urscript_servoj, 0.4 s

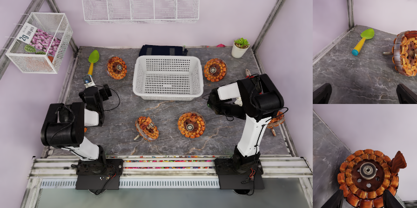R joints 16 110 49 -70 69 81, 229 -405 86, 2 -96 -26, -62 -22 76, 52. L joints 3 87 18 50 -14 -9, 373 364 100, 90 28 -32, 32 -94 8, 89. Camera -189 42 872, 51 1 -86, 0 -100 -2
servoj([0.2736, 1.9166, 0.8549, -1.2158, 1.2113, 1.4145]) # right
rq_move(106) # right
servoj([0.0578, 1.5193, 0.3140, 0.8726, -0.2395, -0.1588]) # left
rq_move(0) # left

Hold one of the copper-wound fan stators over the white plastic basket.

servoj([0.1849, 1.9562, 0.8752, -1.1826, 1.2622, 1.3810]) # right
rq_move(110) # right
